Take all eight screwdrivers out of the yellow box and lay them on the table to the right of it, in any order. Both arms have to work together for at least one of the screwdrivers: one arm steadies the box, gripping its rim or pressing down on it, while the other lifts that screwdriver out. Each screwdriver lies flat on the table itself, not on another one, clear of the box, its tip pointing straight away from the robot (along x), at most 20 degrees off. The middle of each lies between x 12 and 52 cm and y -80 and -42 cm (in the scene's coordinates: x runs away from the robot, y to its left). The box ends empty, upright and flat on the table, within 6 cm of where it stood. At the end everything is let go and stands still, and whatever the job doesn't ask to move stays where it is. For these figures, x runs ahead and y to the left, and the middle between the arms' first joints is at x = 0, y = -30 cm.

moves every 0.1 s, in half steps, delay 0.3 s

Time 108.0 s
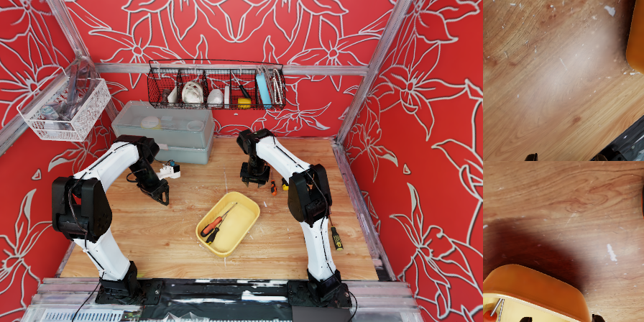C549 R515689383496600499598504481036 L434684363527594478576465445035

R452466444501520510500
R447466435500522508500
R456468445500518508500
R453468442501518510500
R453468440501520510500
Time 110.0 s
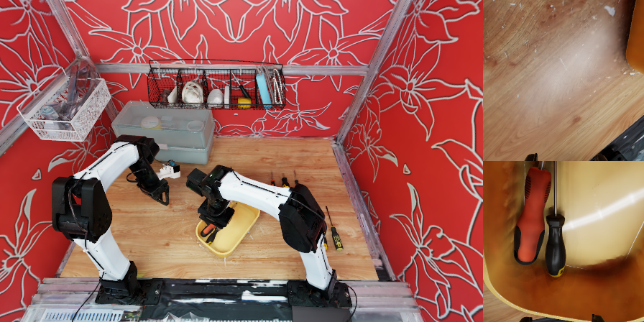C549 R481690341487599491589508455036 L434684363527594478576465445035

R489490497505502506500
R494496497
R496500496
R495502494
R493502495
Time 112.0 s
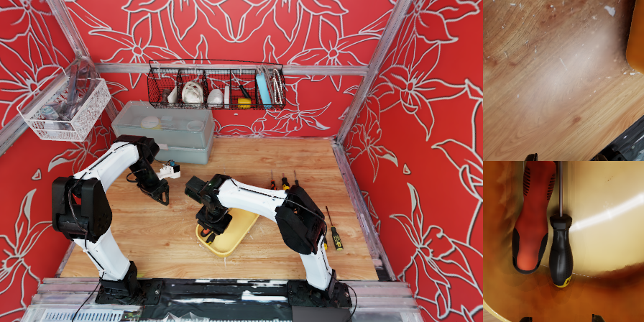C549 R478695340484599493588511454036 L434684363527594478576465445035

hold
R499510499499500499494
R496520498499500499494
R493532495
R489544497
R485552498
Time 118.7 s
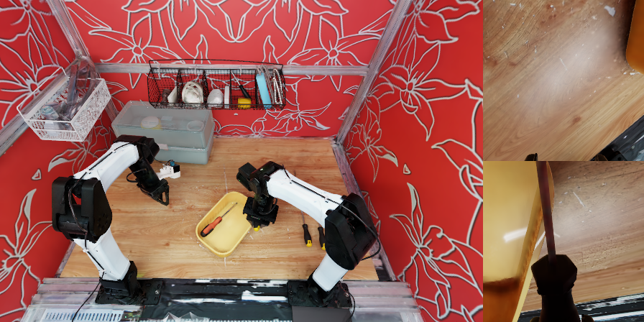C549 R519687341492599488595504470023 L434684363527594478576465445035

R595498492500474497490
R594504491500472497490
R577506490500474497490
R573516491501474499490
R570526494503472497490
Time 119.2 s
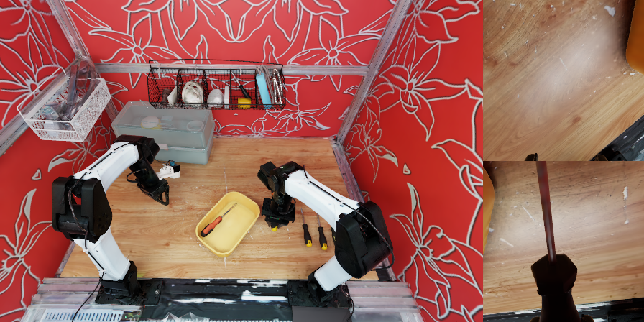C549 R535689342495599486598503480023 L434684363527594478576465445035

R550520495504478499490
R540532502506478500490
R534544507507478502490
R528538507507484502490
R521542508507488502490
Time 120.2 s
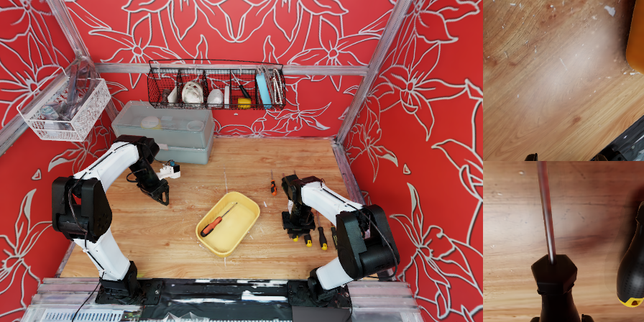C549 R553706339501599483600499499023 L434684363527594478576465445035

R501522507
R500520506
R500516506
R500514506
R500514503
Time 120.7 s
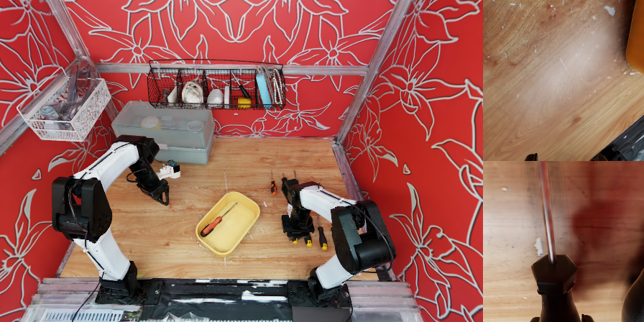C549 R554710339501599484600499500023 L434684363527594478576465445035

R501516501
R501512501
R500506503
R500504503
R500504503
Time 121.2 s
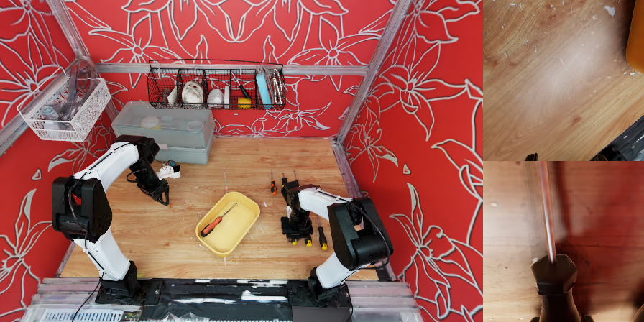C549 R554714340501599485600499500023 L434684363527594478576465445035

R501504501
R501504501
R501504501
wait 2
R501500499500500503514
R500496497499500501514
R499480499499500501512
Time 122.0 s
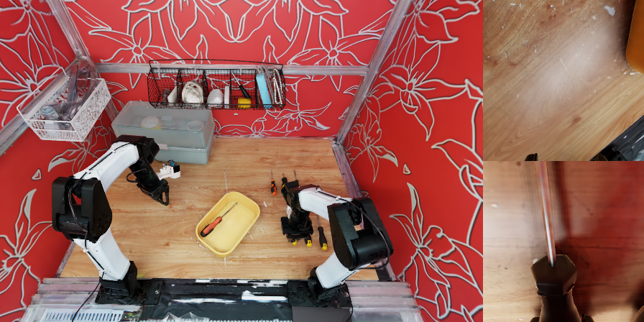C549 R554714340501599485600499501023 L434684363527594478576465445035

R499460499
R499434499
R496412501
R490394501504506504500
R483386496504512504500
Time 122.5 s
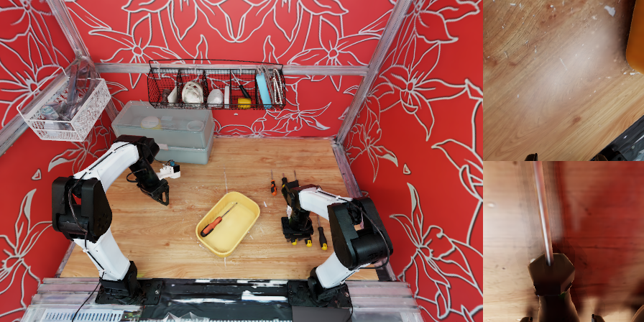C549 R554712340501599484600499501036 L434684363527594478576465445035

R469392490503520506500
R458400489501526507500
R438418491501532507500
R425428495501536510500
R442448493501530507500
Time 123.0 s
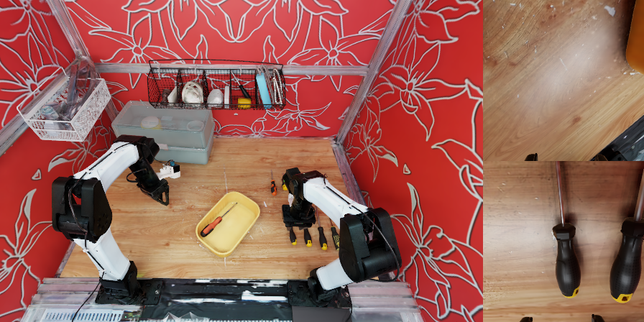C549 R550695344499600491600501496036 L434684363527594478576465445035

R439462498501532510500
R432474502502536509500
R423474507502534509500
R410474517508536512500
R408474524509540513500
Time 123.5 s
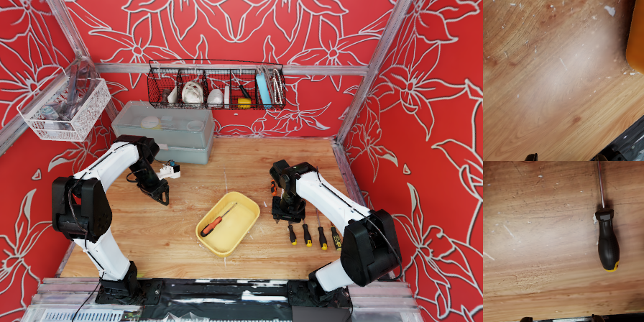C549 R540688345495600494598504483036 L434684363527594478576465445035

R402476526512542513500
R428476522508534512500
R427476523509534513500
R421476523511536512500
R405476526512538513500
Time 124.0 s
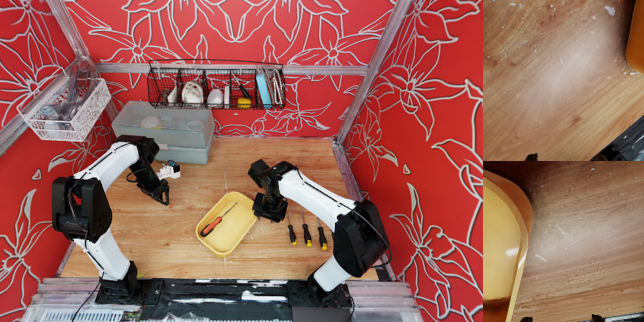C549 R522687347491600499593508465036 L434684363527594478576465445035

R425476522511528512500
R431476525512532511500
R428474528512534511500
R428476528512532508500
R421478526511530509500
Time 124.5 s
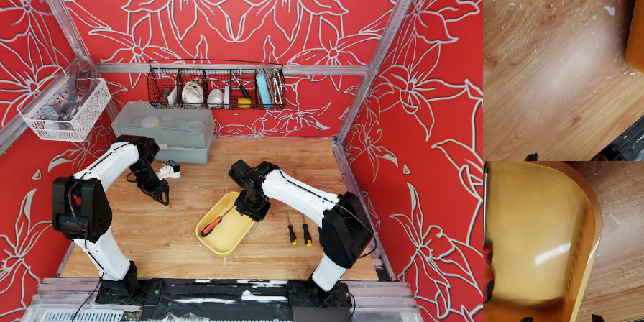C549 R509686350487599504586514451036 L434684363527594478576465445035

R422478527511530509500
R426488526511526509500
R434498522510522508500
R458498516507516505500
R468502515507512505500
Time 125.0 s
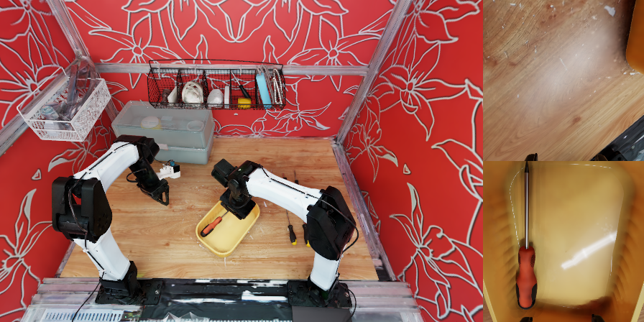C549 R496686354485598510579518441036 L434684363527594478576465445035

R475502514507508505500
R475504512507506505500
R478508509506504503500
R484504506506504503500
R488504505
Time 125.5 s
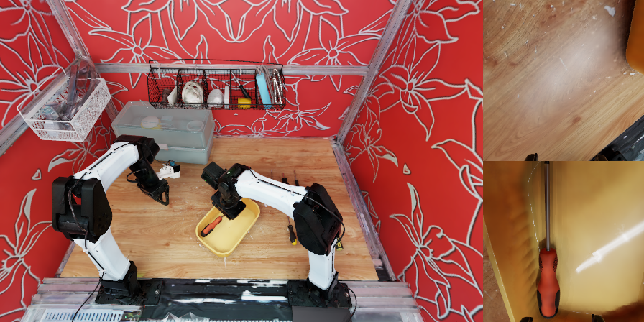C549 R489690356485598513574520436036 L434684363527594478576465445035

R491506502
R492512500
R492514500
R492514500
R493506501
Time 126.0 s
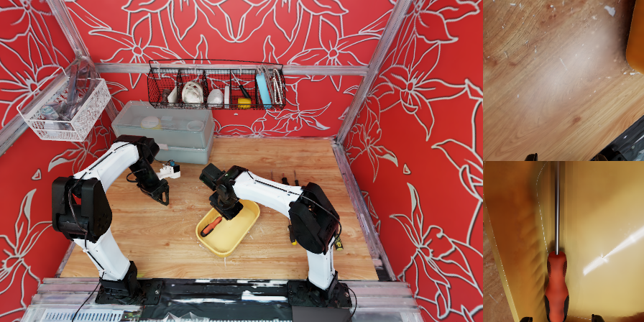C549 R487693357484598514574522436036 L434684363527594478576465445035

R496500501
R497496500
R497496500
R499494499
R499494499
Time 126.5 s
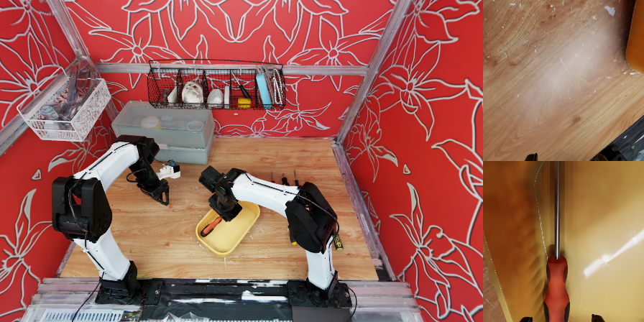C549 R486695357484598514574522436036 L434684363527594478576465445035

R499494499
R499496499
R500496500
R500494500
R500494500
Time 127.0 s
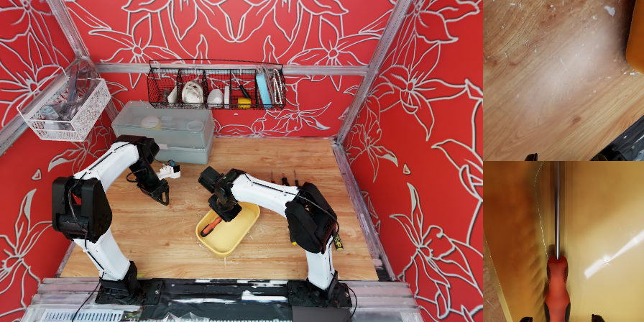C549 R486695357484598515573522435036 L434684363527594478576465445035

R500496500
R500496500
R500496500
R500496500
R499496501
R499496501
R499496501
R499496501
R499496501
R499496501
R499496501
R499496501
R499496501
R499496501
R494506500500498500494
R489514499500498500494
R483528499
R477540499
R476552500
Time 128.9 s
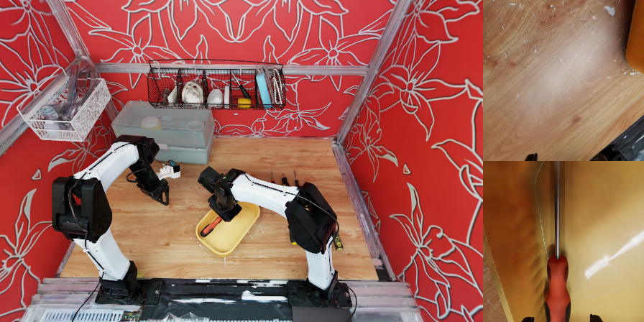C549 R486695357484598515573522435032 L434684363527594478576465445035

R480562502499498499500
R484564503
R490566504
R496558498
R497554497
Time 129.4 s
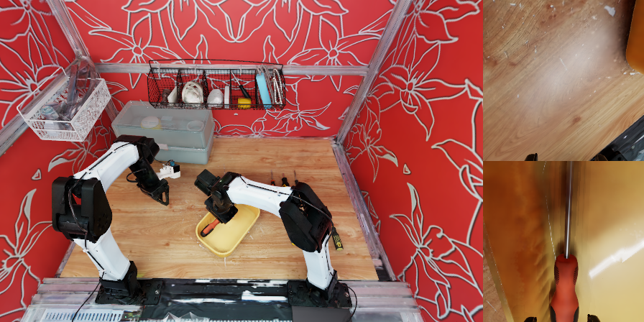C549 R482699357483597516574524437031 L434684363527594478576465445035

R500548497
R500550497
R502554496496500496500
R505548493495500494500
R505548493496500496500
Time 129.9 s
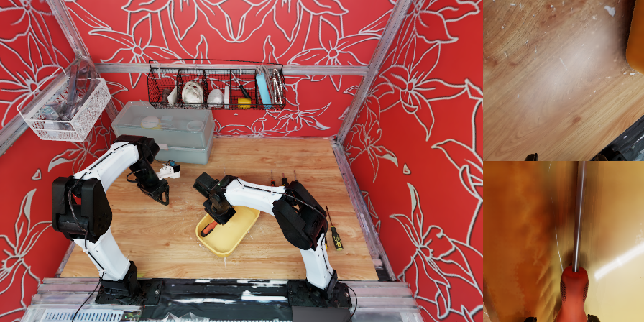C549 R480704358481597517573525437031 L434684363527594478576465445035

R505546493496500496500
R505544493496500496500
R503546494496500496500
R503548494
R503546494
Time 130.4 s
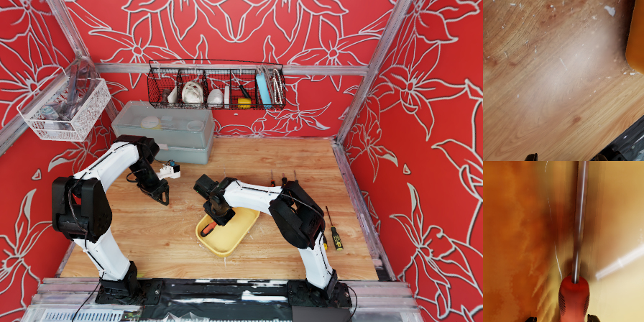C549 R480706359482597517573525437031 L434684363527594478576465445035

R505542493496500496500
R505538493
R505534493
R505534493
R505534493
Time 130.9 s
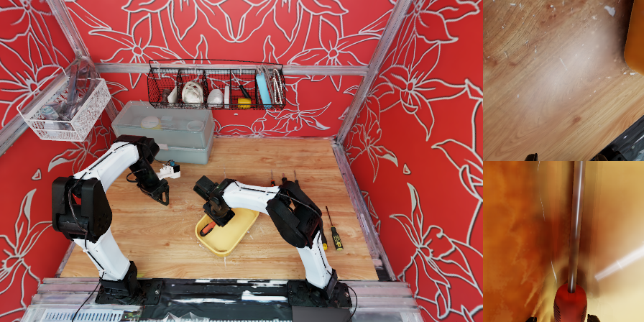C549 R480708359482597517573524437031 L434684363527594478576465445035

R505530493
R505518493
R502506496
hold
hold
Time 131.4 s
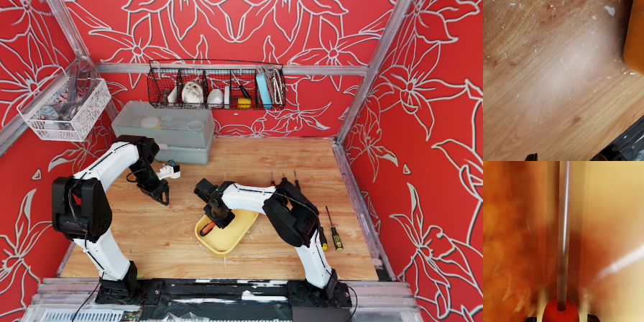C549 R480713358484598515574522436031 L434684363527594478576465445035

R501500499500498500469
R501500499500498500469
R501500499500500500478
R501498499500500500478
R501498499500500500478
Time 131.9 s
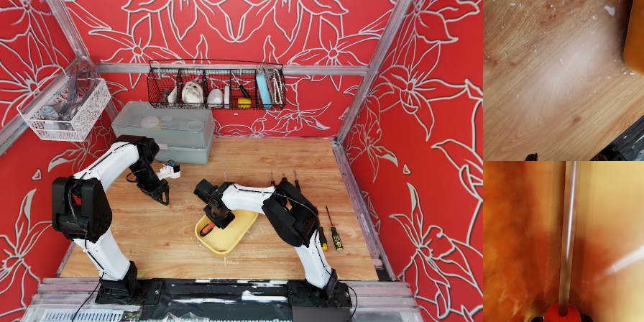C549 R480713358484597515574522436022 L434684363527594478576465445035

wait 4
R504494496
R506488495
R508476490
R511464488
R512446484
R512428484
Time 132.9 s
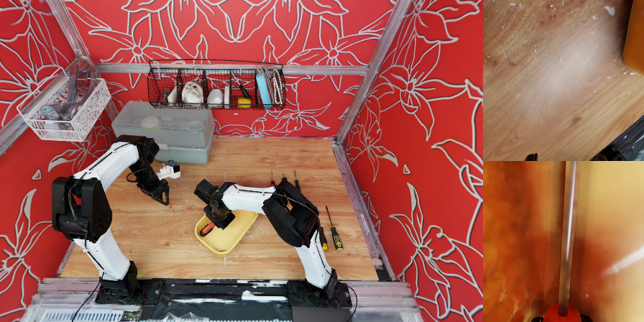C549 R480713358483597516574523436022 L434684363527594478576465445035

R506412489
R505406493
R500404497
R494400503504500504490
R501394504504500504490
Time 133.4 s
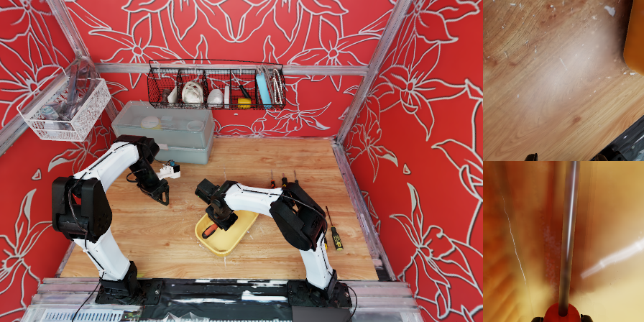C549 R483707354486598513575519437022 L434684363527594478576465445035

R512392505504500504490
R534402502
R548410500
R566432502501492501490
R581452503501484499490
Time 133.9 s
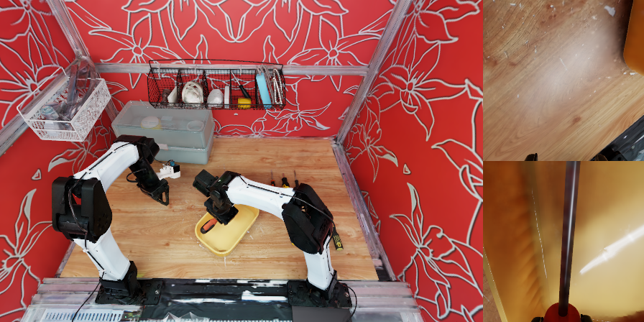C549 R484694353485598514575520437022 L434684363527594478576465445035

R592476498497474494490
R594488493496464493490
R578488494497464494490
R575486497499460496490
R577486495499458496490
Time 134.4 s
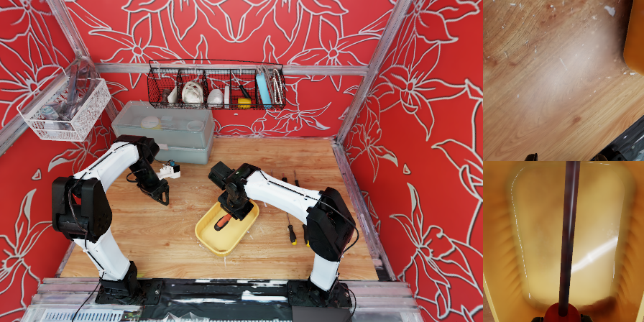C549 R498687353487598512578517441022 L434684363527594478576465445035

R578488497499460496490
R582492496499458493490
R582494493499456493490
R577496493497458494490
R578506494497456494490
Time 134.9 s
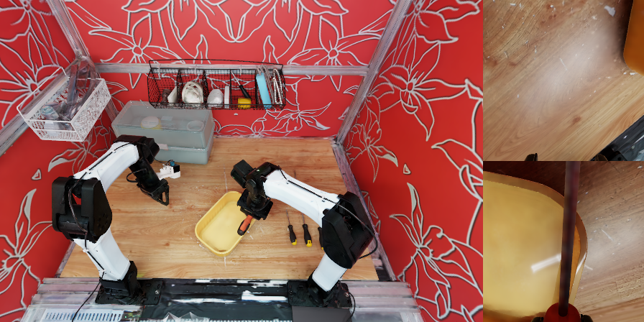C549 R515688351491599506589511457022 L434684363527594478576465445035

R575518497497456494490
R557516497499462496490
R547528501502462496490
R539536508504460496490
R532530512506468497490
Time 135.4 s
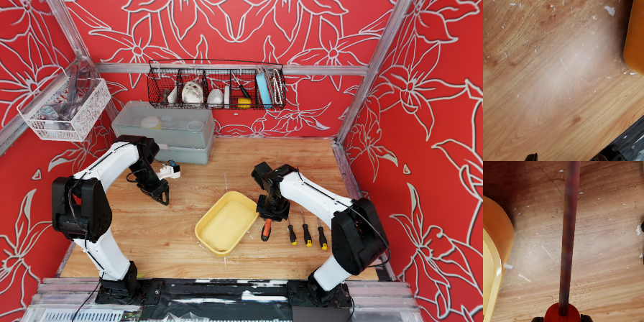C549 R533694348498600498598502478022 L434684363527594478576465445035

R525534518507474499490
R513536523508480500490
R513542520508484500490
R509530519506488500490
R505524520506492500490
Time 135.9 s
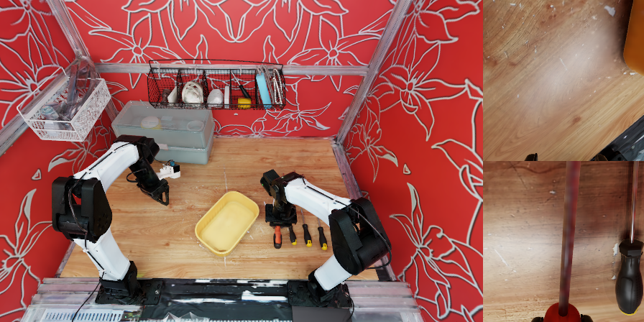C549 R538702347500600496600500495022 L434684363527594478576465445035

R500520524507496502490
R500522518
R502522514
R503516516
R502514517
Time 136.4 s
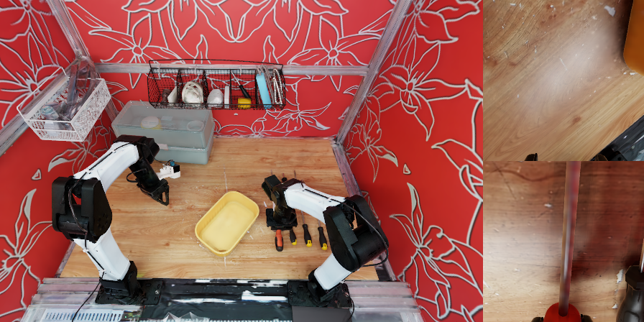C549 R540709347501600498600499500022 L434684363527594478576465445035

R502514517
R502514514
R504512513
R502506514
R502500514
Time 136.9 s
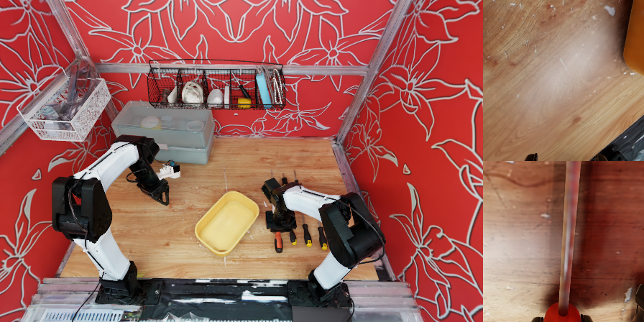C549 R540713347500600498600500500022 L434684363527594478576465445035

R504500513
R504500513
R504500510
R502500511
R502500511
R502500511
R502500509
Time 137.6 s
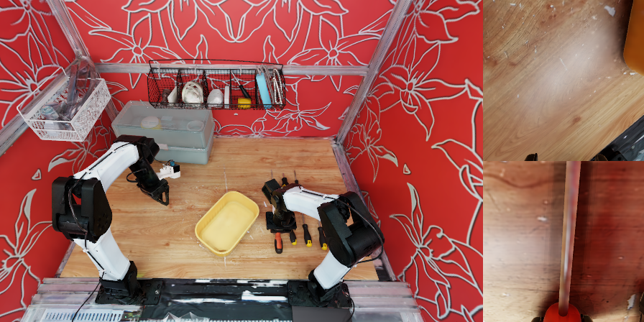C549 R540714347500600498600500500022 L434684363527594478576465445035

R500500506
R498500504
R498500504
R500498503501500499514
R500496503501500499513
R500482503501500499512
R497466497
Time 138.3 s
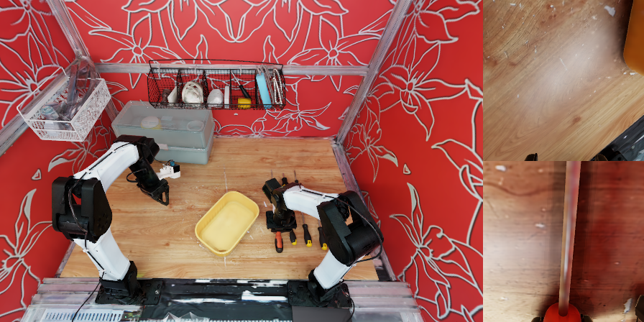C549 R540714348500600498600500501022 L434684363527594478576465445035

R496446496
R495430491
R496414487
R498406483
R501410477
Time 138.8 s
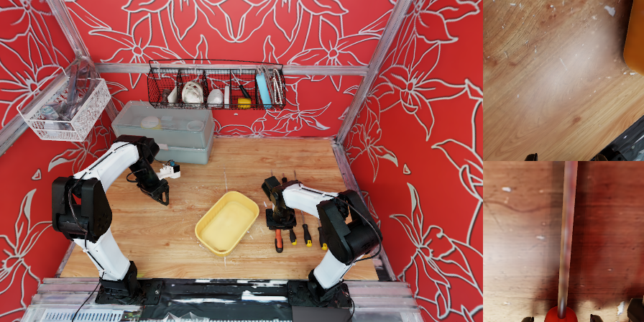C549 R540711351502600500600498501034 L434684363527594478576465445035

R504416475494500503500
R506430471491500502500
R506438471491500502500
R504456472493500501500
R501468475494500503500
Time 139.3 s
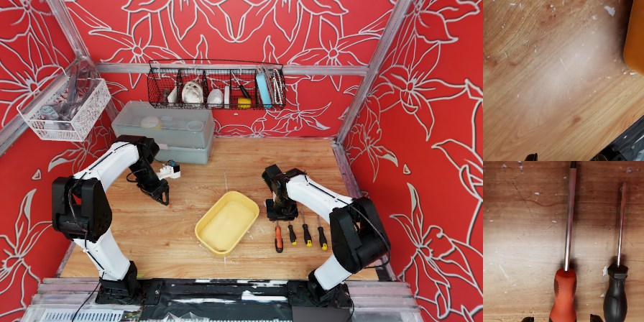C549 R539698353501600502600499501034 L434684363527594478576465445035

R500476476
R498478480
R497478481
R497478484
R495480486
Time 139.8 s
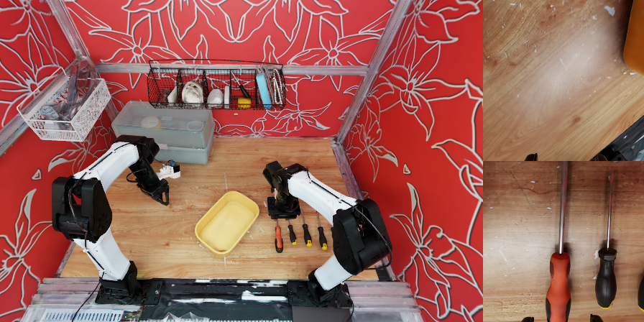C549 R540694351503600500600498501034 L434684363527594478576465445035

R493488490
R493496493
R496500496
hold
hold
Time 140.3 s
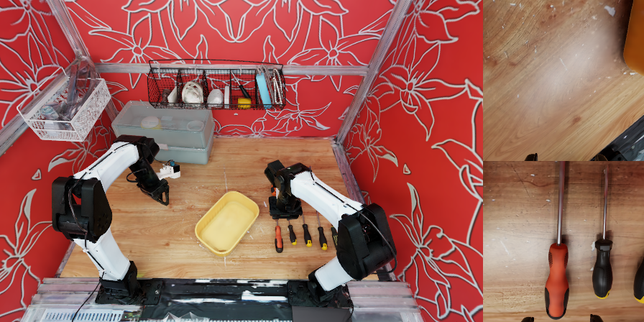C549 R541691350502600500600498501034 L434684363527594478576465445035

hold
hold
hold
hold
hold
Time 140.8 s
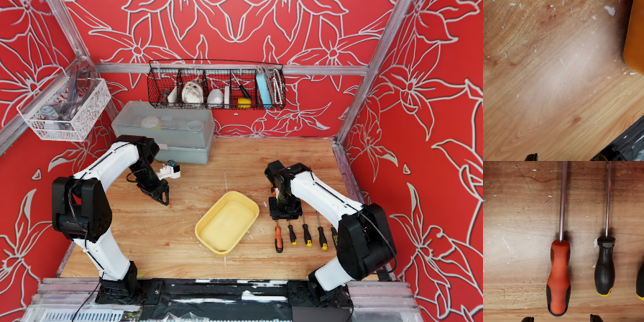C549 R540691349501600499600499501034 L434684363527594478576465445035

hold
hold
hold
hold
hold
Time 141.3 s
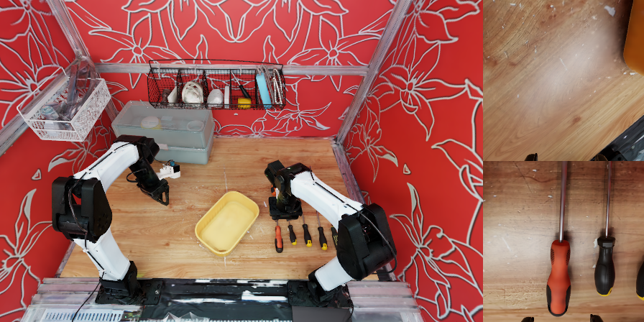C549 R540691349501600499600499500034 L434684363527594478576465445035

hold
hold
hold
hold
hold
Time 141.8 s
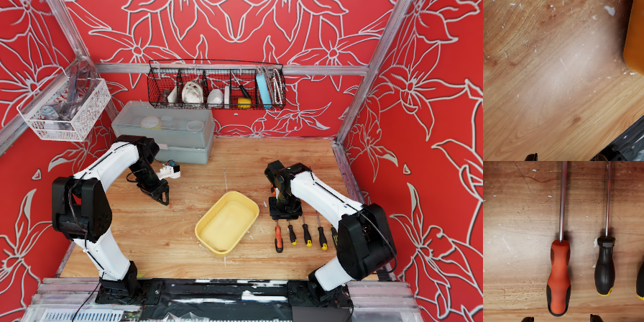C549 R540691349501600499600499500034 L434684363527594478576465445035

done
